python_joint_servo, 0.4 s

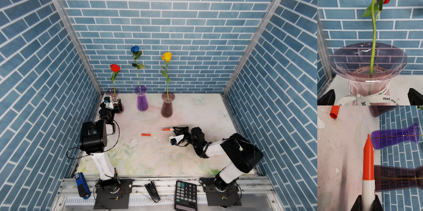R joints 32 94 22 55 -12 -78, 321 -63 96, 68 67 -28, 38 1 93, 14. L joints 11 111 48 65 9 0, 516 379 172, 100 3 1, 3 -100 0, 92. Camera -125 65 888, 64 -2 -77, -1 -100 1
right.servo_j([0.563, 1.641, 0.390, 0.960, -0.205, -1.369])
right.gripper.move(0.014)
left.servo_j([0.194, 1.942, 0.831, 1.126, 0.161, -0.001])
left.gripper.move(0.092)

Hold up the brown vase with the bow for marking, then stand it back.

right.gripper.move(0.000)
left.servo_j([0.190, 2.044, 0.985, 1.040, 0.165, -0.005])
left.gripper.move(0.093)
